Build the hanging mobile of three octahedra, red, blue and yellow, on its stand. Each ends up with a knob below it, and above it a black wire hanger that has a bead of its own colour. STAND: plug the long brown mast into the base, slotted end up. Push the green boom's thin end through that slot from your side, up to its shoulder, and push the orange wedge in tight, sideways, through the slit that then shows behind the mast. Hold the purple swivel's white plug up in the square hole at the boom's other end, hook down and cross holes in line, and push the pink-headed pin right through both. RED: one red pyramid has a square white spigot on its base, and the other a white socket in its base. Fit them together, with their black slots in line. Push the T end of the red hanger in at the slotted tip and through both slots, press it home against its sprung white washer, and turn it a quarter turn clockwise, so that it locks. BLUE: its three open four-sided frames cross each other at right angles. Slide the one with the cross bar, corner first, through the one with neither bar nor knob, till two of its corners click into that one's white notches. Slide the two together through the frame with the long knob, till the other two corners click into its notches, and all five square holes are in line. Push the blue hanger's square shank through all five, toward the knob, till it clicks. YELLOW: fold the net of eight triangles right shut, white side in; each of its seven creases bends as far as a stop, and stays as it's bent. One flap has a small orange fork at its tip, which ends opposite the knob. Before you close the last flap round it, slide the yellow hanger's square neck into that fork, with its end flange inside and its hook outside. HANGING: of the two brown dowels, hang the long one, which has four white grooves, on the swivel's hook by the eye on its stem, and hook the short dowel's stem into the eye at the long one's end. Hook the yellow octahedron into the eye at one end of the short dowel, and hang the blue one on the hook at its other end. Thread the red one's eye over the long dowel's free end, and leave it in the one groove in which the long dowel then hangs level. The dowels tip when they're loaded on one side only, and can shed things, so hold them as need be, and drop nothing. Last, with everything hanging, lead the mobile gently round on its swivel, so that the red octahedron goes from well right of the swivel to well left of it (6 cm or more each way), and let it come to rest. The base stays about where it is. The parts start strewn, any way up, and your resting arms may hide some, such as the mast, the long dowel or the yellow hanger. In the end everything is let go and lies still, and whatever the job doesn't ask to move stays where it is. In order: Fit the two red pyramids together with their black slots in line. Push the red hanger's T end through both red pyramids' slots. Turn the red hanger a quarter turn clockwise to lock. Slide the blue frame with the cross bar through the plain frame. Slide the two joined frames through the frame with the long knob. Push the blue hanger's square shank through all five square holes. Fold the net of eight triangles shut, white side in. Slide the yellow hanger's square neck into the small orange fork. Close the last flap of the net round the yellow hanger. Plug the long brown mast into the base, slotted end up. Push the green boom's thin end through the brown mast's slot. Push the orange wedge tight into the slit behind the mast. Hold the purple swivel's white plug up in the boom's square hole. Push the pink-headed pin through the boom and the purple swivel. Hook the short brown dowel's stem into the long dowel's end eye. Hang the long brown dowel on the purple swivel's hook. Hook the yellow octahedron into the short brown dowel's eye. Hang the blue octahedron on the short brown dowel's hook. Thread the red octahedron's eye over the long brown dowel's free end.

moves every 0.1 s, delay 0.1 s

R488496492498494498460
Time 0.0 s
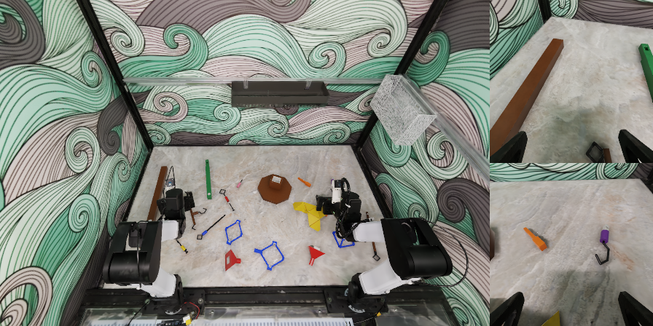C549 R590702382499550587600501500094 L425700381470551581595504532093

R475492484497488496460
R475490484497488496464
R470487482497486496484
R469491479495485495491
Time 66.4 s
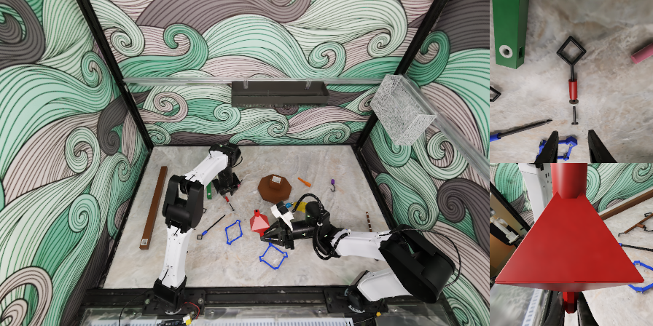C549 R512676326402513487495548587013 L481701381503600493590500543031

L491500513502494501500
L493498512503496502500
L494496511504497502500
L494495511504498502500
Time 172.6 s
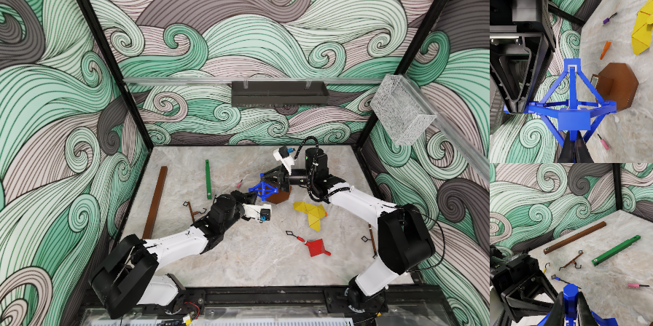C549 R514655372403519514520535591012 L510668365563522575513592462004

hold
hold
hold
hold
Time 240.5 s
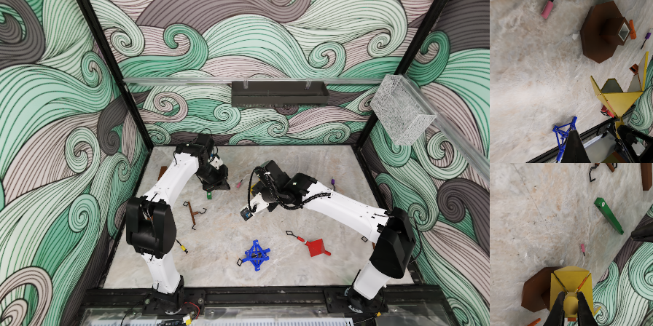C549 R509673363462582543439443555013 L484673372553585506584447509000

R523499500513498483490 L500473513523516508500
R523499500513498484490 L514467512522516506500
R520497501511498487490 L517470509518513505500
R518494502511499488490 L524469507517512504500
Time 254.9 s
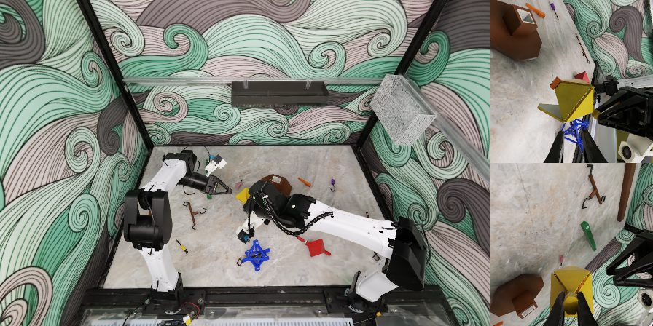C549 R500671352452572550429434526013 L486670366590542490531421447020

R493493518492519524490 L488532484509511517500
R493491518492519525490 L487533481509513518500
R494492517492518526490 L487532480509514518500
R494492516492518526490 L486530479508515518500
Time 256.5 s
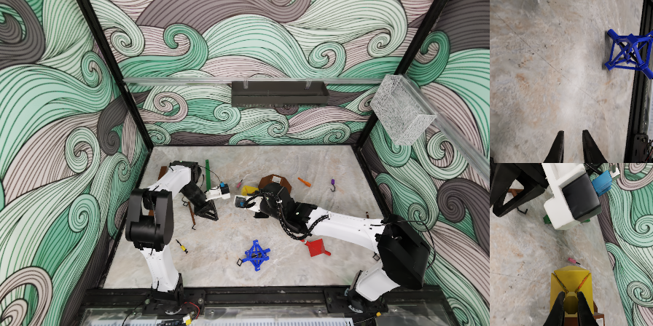C549 R502675365442549564523434572013 L472695351552581472519457412020

R500478513493512531490 L475510477504521515500
R502478512493512531490 L474509476503521514500
R502478512493511532490 L474508477502521514500
R503477511493510532490 L473507477501521514500
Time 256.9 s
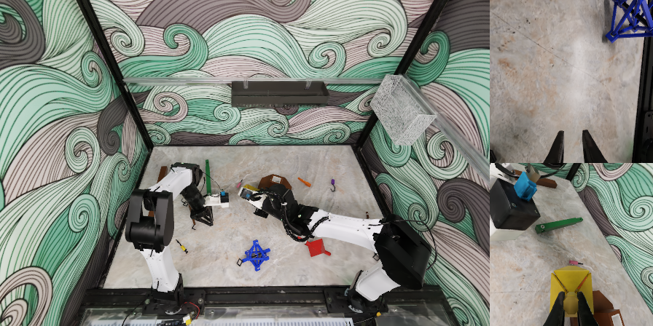C549 R504674367440542568546449572013 L467698348539586468507462408020

R504477511493510532490 L473506477501521514500
R504476510493509532490 L472505477500521514500
R504476509493509532490 L472503477500522514500
R505476509494508533490 L471502478499522514500
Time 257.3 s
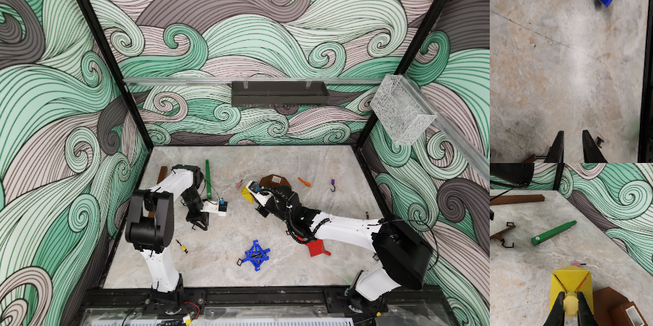C549 R506674369439535571564469570013 L462701344525590464493465407020

R506475508494508533490 L471501478499522513500
R507475508494507533490 L470500478498522513500
R508474507494507533490 L470499478497522513500
R508473506494506533490 L471498479497522513500
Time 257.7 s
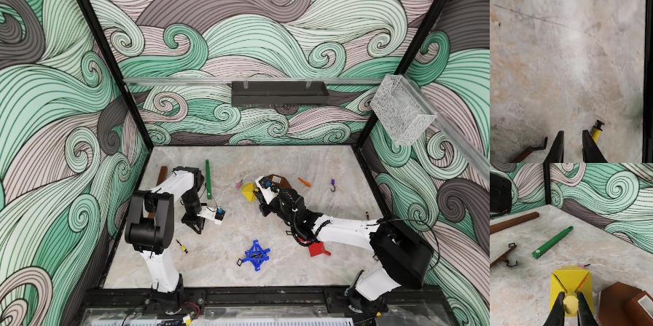C549 R509673371438527574575493565013 L456702341512591461478465409020

R509473505494506533490 L471497479496522513500
R510472505495505533490 L470496480496523513500
R511473504495505533490 L470495480495523513500
R511473503495504534490 L470494480494522513500
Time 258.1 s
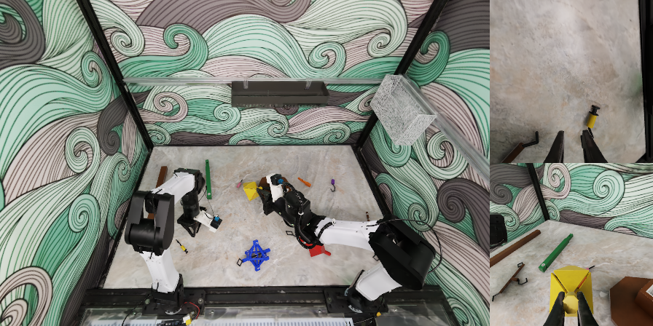C549 R513671371439519577579518559013 L450703339498592460464462415020

R511473502495503534490 L471493481494522513500
R512472502496503534490 L474492482494518512500
R513472501496502533490 L477492484495515511500
R514471500496501533490 L481492485496511509500
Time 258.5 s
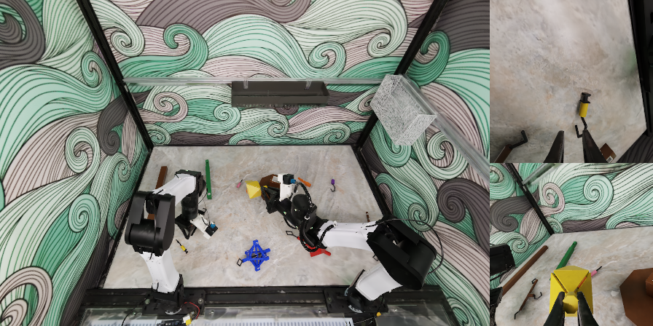C549 R517669372440510579574544551012 L446703337486590459453457423020

R515472499496501533490 L485492486496508508500
R515471498496500534490 L487492487497506507500
R514472497497500532490 L489492487497504507500
R510474498499499526490 L489492487497504507500
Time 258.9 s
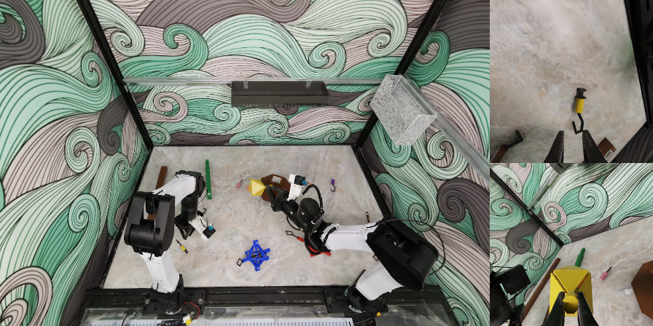C549 R522667371441501581561566544012 L444703337483590459450456425020

R509475497500499523490 L490493487497503507500
R509476498501499520490 L491494489497503506500
R510479497501499519490 L493496493498502504500
R509480498501499518490 L496498496498501503500
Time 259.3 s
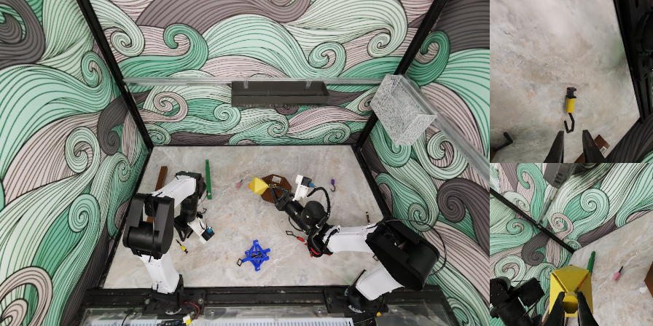C549 R524664370442494581548578540012 L442702334478588458450453428020

R509480497501499518490 L498499498
R509481497501498517490
R507482498502499514490
R504484499503499510490
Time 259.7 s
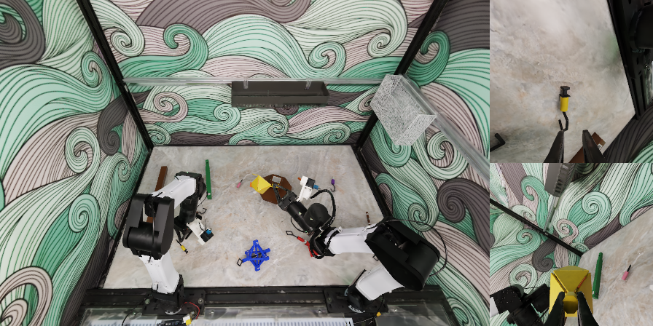C549 R527663370443490582537585537012 L441701333476587457450451429020

R502484499504499507490
R502486499504499505490
R501488499504499504490
R501488500504500504490
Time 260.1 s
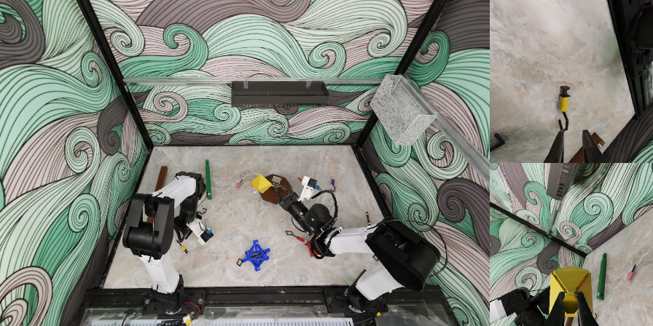C549 R527662369443488581533587536012 L441701333476587457450451429020

R501490500504500503490
R501494500503500502490
R500497501
hold
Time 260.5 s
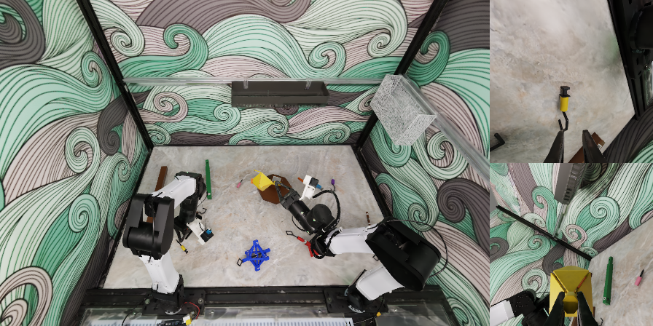C549 R528658369444482581530587540012 L441701333476587457450451428020

R499503501
R499504501
R499505501
R499504501
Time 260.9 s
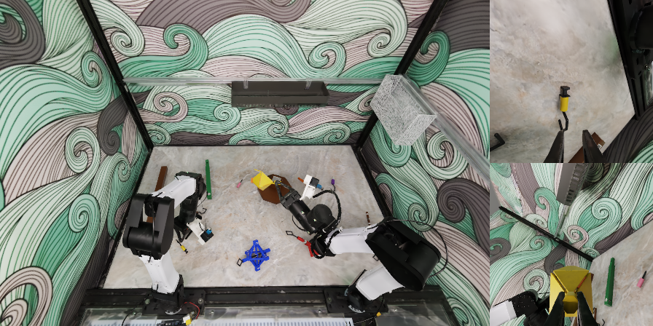C549 R528658369444482581530587540013 L441701333476587457450451428020

R499503501
hold
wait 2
L498511499
L496520497500500499500
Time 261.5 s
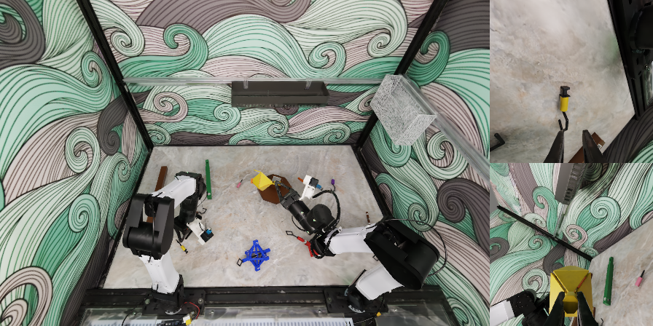C549 R527659369444482581530587540012 L441701333476587457450451428020

L495525496
L495525497
L496522501
L496519501
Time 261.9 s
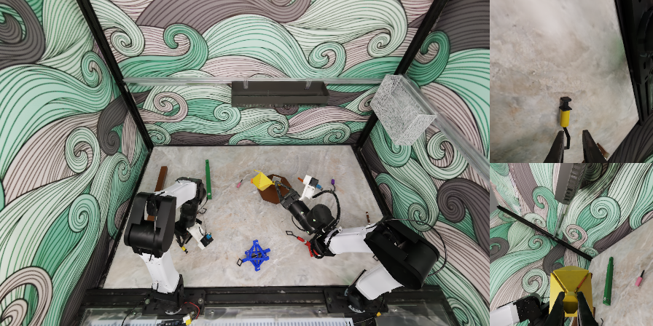C549 R527659369444482581530587540013 L441707331476586455450450429020

L496516501
L496514501501501498500
L497511501
L497510500
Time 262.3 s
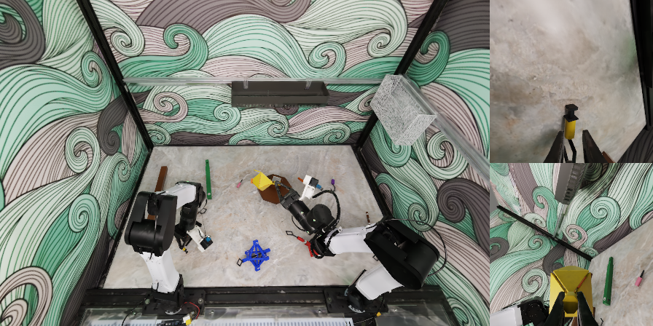C549 R527659369444482581530587540012 L440711330477587456450451429020

L497510498
L496511497
L496509498
L497507500
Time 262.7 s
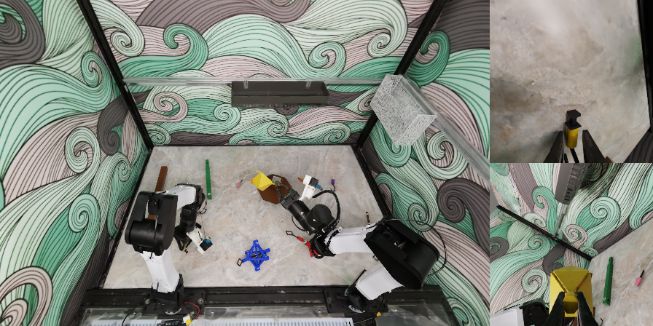C549 R527659369444483581530587540012 L440713330477587456449451429020

L497505501
L497505501
L497505501
L497505501
L498505501
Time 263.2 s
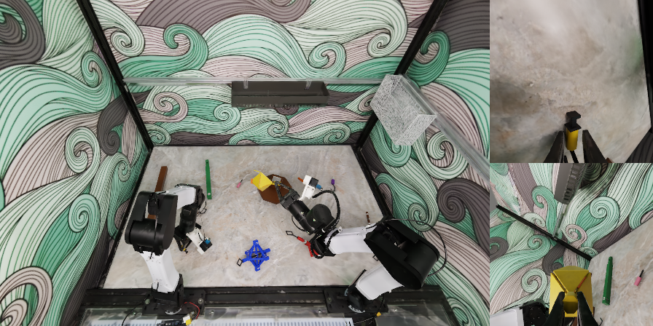C549 R527659369444483581531587540013 L440713329477587456449451430020

L498505501
L498505501
L498505501
L498505501
L498505501
L498505501
L498505501
L498500501501499499500
L498496501500498498500
L498498501
L499500502
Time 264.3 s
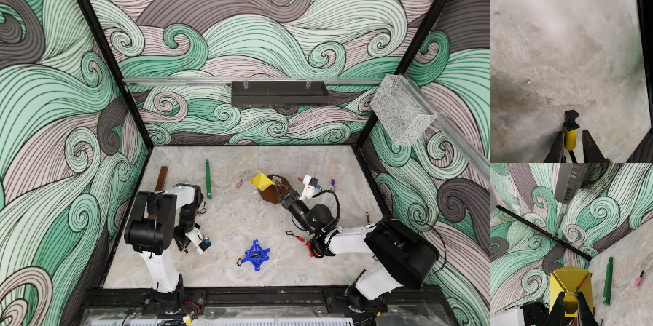C549 R527659369444483581530587540012 L439713329478587456449451429020

L500501502
L500501502
L500501502
L500501502
L500501502
L500501502
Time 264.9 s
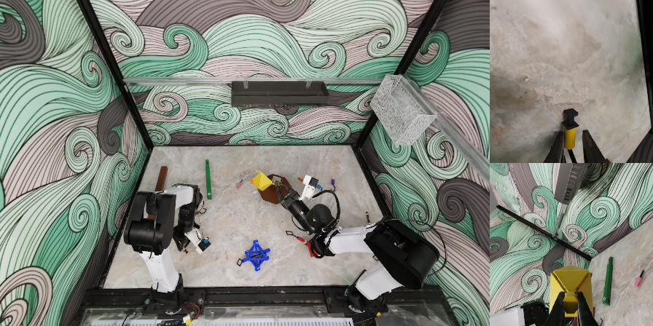C549 R527659369444483581530587540012 L438713329478587456449451429020

L501501502
L501501502
L500501502
L500501502
L500501502
L500501502
L500501502
L500501502
L500501502
L500501502501500500479
L500501502501500500479
